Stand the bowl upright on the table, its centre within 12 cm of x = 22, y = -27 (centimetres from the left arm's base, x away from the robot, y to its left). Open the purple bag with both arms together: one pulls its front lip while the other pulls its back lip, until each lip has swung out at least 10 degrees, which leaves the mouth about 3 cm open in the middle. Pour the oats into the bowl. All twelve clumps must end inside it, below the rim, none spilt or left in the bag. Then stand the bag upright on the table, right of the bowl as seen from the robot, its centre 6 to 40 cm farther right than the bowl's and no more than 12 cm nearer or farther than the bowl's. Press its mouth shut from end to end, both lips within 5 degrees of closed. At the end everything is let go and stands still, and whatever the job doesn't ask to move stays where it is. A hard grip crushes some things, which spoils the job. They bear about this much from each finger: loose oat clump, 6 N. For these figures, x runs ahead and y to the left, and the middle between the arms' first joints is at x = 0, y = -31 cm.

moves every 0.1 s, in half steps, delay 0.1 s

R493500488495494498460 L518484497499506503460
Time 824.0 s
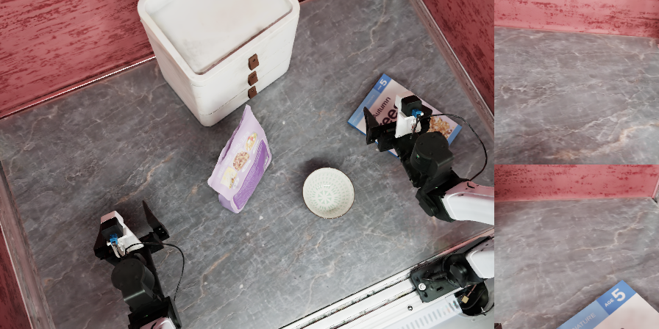C576 R581731340475530592596494528093 L439732279464531588591493540093

R487500475488488498460 L536468493497512503460
R479496461481482497467 L555450487496520506476
R472492451480476498487 L571442487492526508500
R470500445474474496493 L576458485488528507500
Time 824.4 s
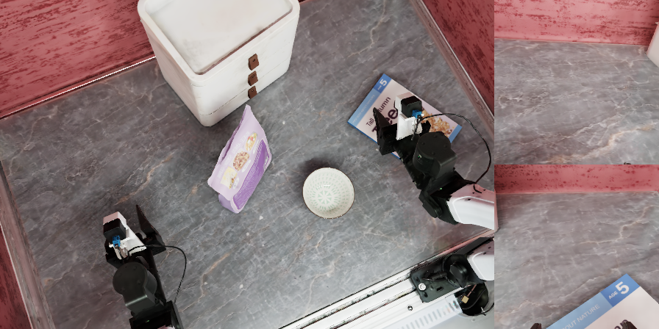C576 R580730337471534590594494533044 L443724278467528590593494536051

R469510444472472495500 L578470484483530505500
R467512444469472494500 L576470485481530506500
R465506448472472495500 L575460487483528507500
R464500446472472497500 L575450487486530508500
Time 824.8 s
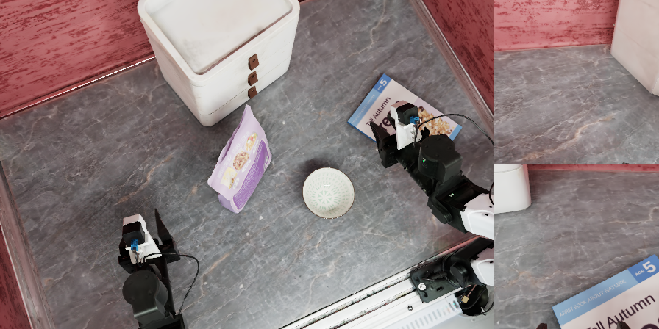C576 R576731328461545580589497545041 L454716275478531593597499523050

R466498445472472497500 L575452487486530508500
R467496444474472496500 L572456485483528507500
R467494444474472496500 L574454486484530509500
R467494442474472496500 L576452485484530509500
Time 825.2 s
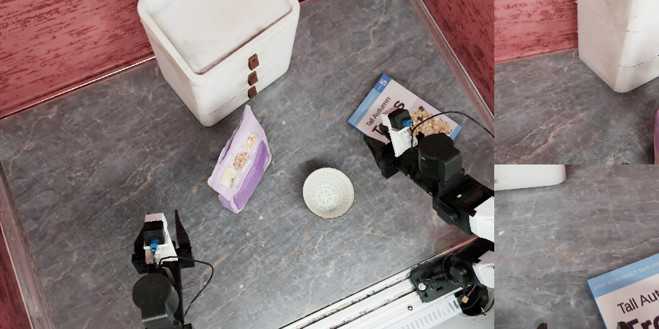C576 R572731321453556568583502556041 L465707274490533594600503509050

R467492442474472496500 L574452486487530510500
R467490438472470495500 L575450492487534510500
R465488432472466495500 L574448499486536513500
R471488443477470497500 L560456503489532509500
